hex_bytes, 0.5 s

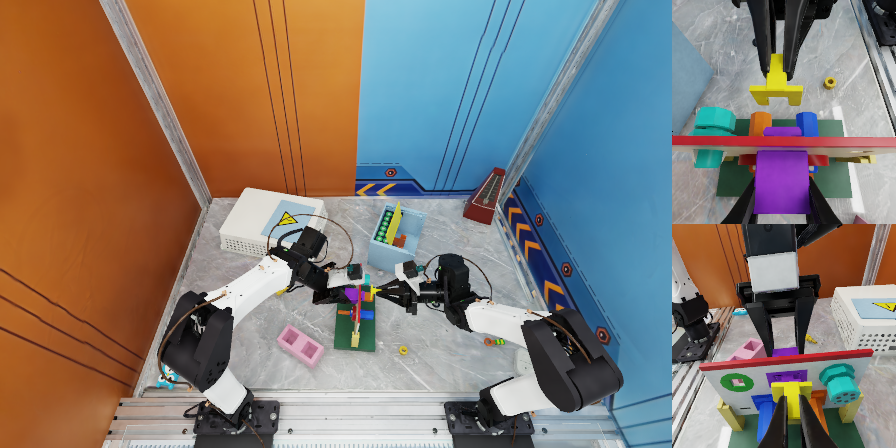R 116 732 383, -98 17 10, 11 5 99, 11. L 26 757 387, 70 71 -4, -7 1 -100, 34. Camera 900, 0 77 64, 100 0 0

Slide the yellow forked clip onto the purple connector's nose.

7FB7FD8008068037FBFFF800800800800800800FFF
